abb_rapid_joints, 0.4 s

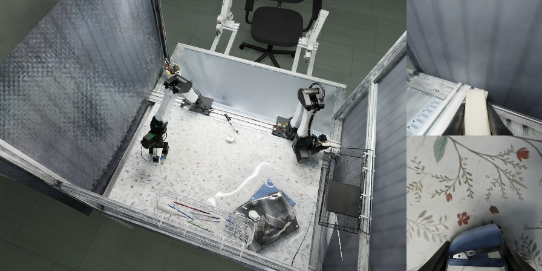R joints -18 110 65 -25 -13 -33, 401 -392 16, 39 11 -92, 30 -96 1, 63. L joints 23 77 12 -21 -84 -86, 50 506 81, -39 92 -11, 92 39 0, 22. Camera 866 33 1448, -43 -14 -89, -32 95 0
T_ROB_R: MoveAbsJ [-18.3,109.7,65.4,-25.1,-12.5,-32.6], vmax, fine, tool0;
T_ROB_R: g_MoveTo 63.3;
T_ROB_L: MoveAbsJ [22.8,76.9,12.0,-20.7,-84.2,-86.0], vmax, fine, tool0;
T_ROB_L: g_MoveTo 22.1;

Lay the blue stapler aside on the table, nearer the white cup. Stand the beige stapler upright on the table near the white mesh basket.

T_ROB_R: MoveAbsJ [-18.5,109.7,65.3,-24.8,-13.3,-33.0], vmax, fine, tool0;
T_ROB_R: g_MoveTo 75.9;
T_ROB_L: MoveAbsJ [8.3,76.9,13.0,-22.3,-83.3,-86.6], vmax, fine, tool0;
T_ROB_L: g_MoveTo 17.2;
